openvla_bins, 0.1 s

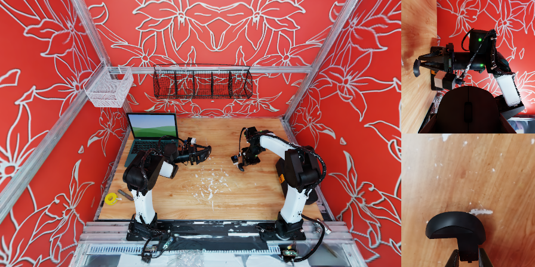R 258 172 937, -16 66 74, -30 -74 60, 18. L 28 98 840, 98 -16 8, -6 -69 -72, 58. Camera 870, 0 -65 -76

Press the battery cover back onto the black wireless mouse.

119 129 118 145 116 132 35 128 128 128 128 128 128 45
